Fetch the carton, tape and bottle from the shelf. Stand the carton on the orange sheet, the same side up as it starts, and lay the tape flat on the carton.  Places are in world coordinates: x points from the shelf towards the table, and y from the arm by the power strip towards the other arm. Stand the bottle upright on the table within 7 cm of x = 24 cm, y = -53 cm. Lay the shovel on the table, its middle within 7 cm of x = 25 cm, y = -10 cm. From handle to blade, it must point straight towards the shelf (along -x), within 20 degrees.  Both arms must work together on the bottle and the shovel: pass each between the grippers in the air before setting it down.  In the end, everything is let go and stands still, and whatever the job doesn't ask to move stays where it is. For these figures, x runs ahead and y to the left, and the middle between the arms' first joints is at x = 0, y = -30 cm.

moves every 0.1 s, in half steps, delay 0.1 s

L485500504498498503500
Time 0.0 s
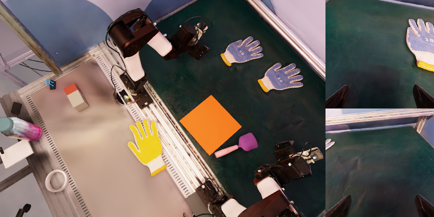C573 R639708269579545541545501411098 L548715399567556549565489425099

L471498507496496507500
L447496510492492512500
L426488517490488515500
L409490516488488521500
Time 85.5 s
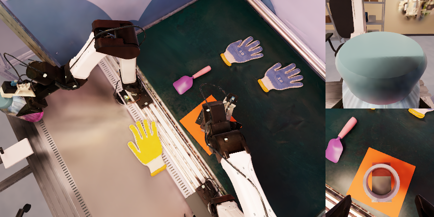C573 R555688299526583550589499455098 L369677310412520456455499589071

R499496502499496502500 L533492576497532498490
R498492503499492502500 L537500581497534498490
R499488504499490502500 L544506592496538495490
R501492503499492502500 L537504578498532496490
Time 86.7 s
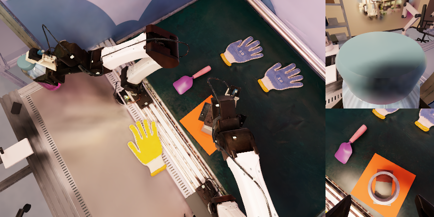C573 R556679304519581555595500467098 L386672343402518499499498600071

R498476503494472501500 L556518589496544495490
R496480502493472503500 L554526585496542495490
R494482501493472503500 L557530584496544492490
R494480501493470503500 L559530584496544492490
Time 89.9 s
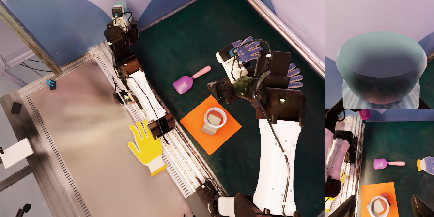C573 R547648321464574556582497557086 L464674400501517598600498499071

R472496491496476509500 L577510497499542502490
R471496490496476509500 L580510492501544503490
R473498489496480509500 L566508492501536503490
R473500489495482511500 L575508486501542503490
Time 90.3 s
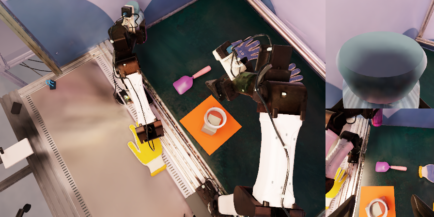C573 R544645323458573554576496564086 L478674400525517595597498475071

R476502489495482511500 L579510479501544503490
R478502490495486511500 L566510482501536503490
R479504488493488510500 L573510474501542503490
R480504487493490510500 L576510469499544502490
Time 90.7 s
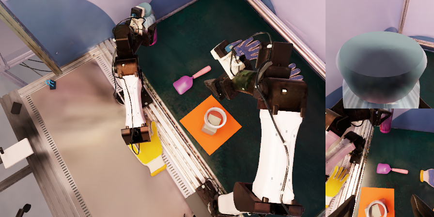C573 R543645323455572553574496567086 L487674397541517590591498459071

R483504489493490510500 L561510474499536502490
R485506487493492510500 L570510465499542502490
R486506488493492510500 L569508459499542502490
R485506487493494510500 L558508464501536503490
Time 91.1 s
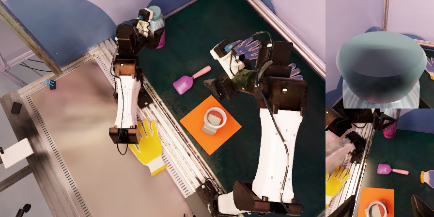C573 R542645323454572552572497569086 L499674392560517579580498440071

R488506489493494507500 L560506458501540503490
R491506492494496506500 L560504454501540503490
R496506495 L552504458501536503490
L558502450501540503490
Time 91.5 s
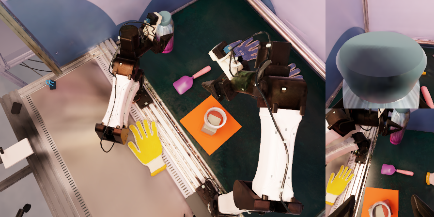C573 R541645322450572548571502571086 L509674385576517563564498424071

L555500448502540501490
L546500456502534501490
L545496451502536501490
L549494446503538499490
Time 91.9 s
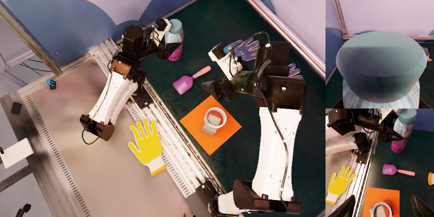C573 R541645321450572548570502571086 L516675378585519549550497414071

L544490450506534499490
L543484444507536497490
L541482443508536496490
L534482453506530494490
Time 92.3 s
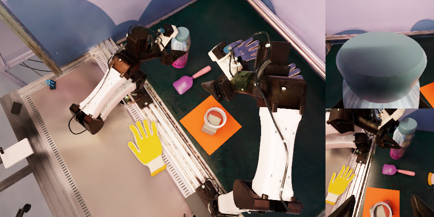C573 R541645321450572548570502571086 L522676369593521531533497406071

L536478443506534494490
L537476438507536493490
L534476443507532493490
L531474439506534492490
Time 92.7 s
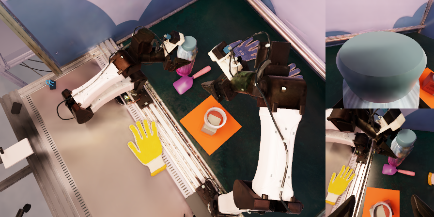C573 R541645321450572548570502571086 L528676359597522511512497401071

L529472435507534490490
L526472443505530489490
L526470433505534489490
L524470432503534488490
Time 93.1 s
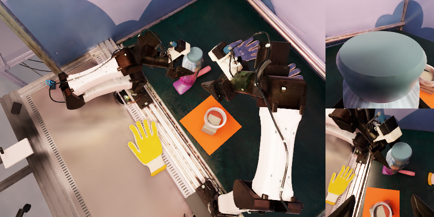C573 R541645321450572548570502571086 L532676347597522491492497400071

L523470434502532489490
L518468437503528488490
L513466449502522487490
L511464455502520487490
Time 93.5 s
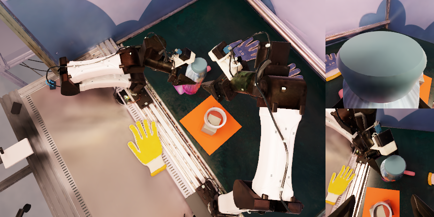C573 R541645321450572548570502571086 L535676336594523474474497403071

L510464463502516487490
L510466471502514487490
L508464474500512486490
L506462477500510486490
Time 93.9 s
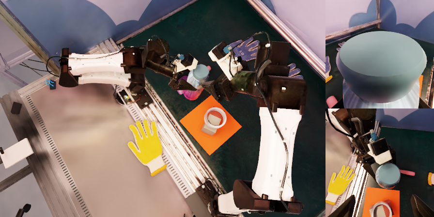C573 R541645321450572548570502571086 L536677331592524468467497405071

L506462477500510486490
L506464477500510486490
L505466479499510487490
L504464483499508487490
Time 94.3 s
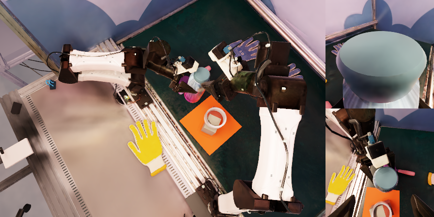C573 R541645321450572548570502571086 L537676328590523463463497407071

L503466488499506487490
L501466491501504488490
L503466492502504487490
L502466494501504488490
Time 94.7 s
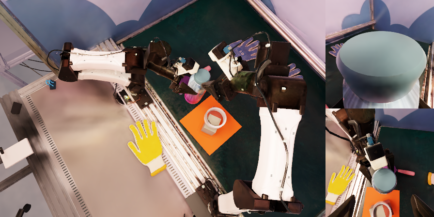C573 R541645321450572548571502571086 L537676327590523462462497408071

L502466494499502487490
L502468494501502488490
L501478496501502491490
L500488500
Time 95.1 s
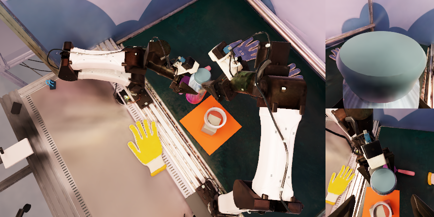C573 R541645321450572548571502571086 L537673326590519461460499408071

L499496502
hold
hold
hold
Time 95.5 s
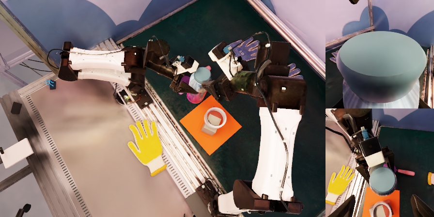C573 R541645321450572548571502571086 L537672326590518461460500408071

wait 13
R497512505
R493524510501500498500
R484536516
R480538518
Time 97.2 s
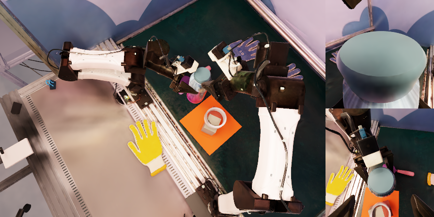C573 R541647322450572548571501571086 L537672326590518461460500408071

R480524515
R480518515
R483516515
R481520514
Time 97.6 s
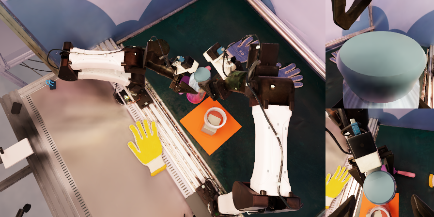C573 R539652325451572549570500571086 L537672326590518461460500408071

R482520509
R483518508
R483520508
R483520508
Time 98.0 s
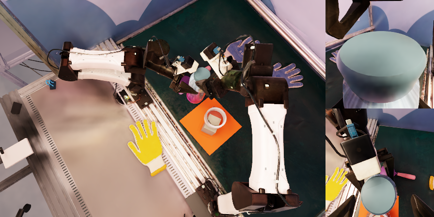C573 R537654327451572549570499571086 L537672326590518461460500408071

R483520508
R486518507
R488516504
R492516502
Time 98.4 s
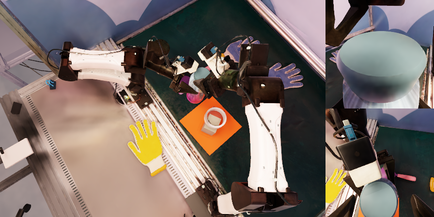C573 R536655328451571550570499571086 L537672326590518461460500408071

R493516500
R491516499
R491516499
R494514498
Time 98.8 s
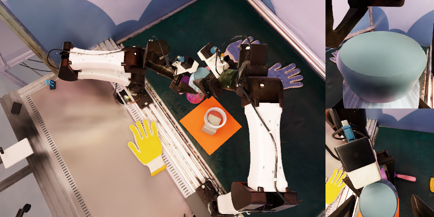C573 R536655328451571550571499571086 L537672326590518461460500408071

R496508499497500501460
R499506502498500499460
R499504502500500500460
R501502503500500500460
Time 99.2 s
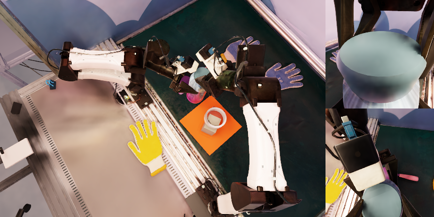C573 R535656328451572549571501571051 L537672326590518461460500408071

R501502503500500500460
R501502503500500500460
R501502503500500500460
hold
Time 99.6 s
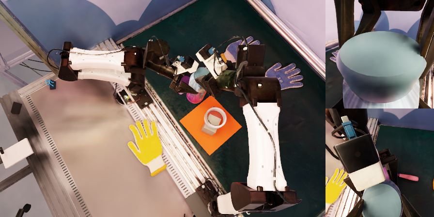C573 R535656328451572549571501571051 L537672326590518461460499408071

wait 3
L501500498500502500529
L501500498500502500529
L500500500500500500519
R498496499 L502504504
